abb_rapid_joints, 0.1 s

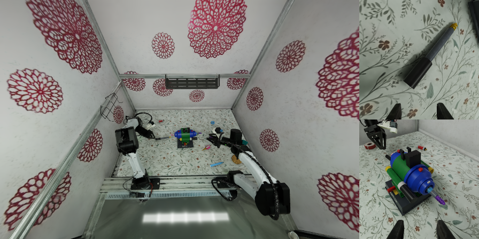R joints 2 56 32 -11 -49 -25, 268 -168 191, 53 77 -36, 82 -57 0, 35. L joints 14 117 85 -68 33 45, 353 299 64, -1 -56 -83, -49 -72 49, 38. Camera -137 65 878, 65 -1 -76, -2 -100 0
T_ROB_R: MoveAbsJ [1.7,55.8,32.1,-10.6,-49.0,-25.2], vmax, fine, tool0;
T_ROB_R: g_MoveTo 34.7;
T_ROB_L: MoveAbsJ [14.1,117.1,85.0,-68.1,32.5,45.4], vmax, fine, tool0;
T_ROB_L: g_MoveTo 38.5;

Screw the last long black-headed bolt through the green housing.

T_ROB_R: g_MoveTo 35.4;
T_ROB_L: MoveAbsJ [17.0,117.8,82.9,-65.5,41.4,72.0], vmax, fine, tool0;
T_ROB_L: g_MoveTo 39.1;
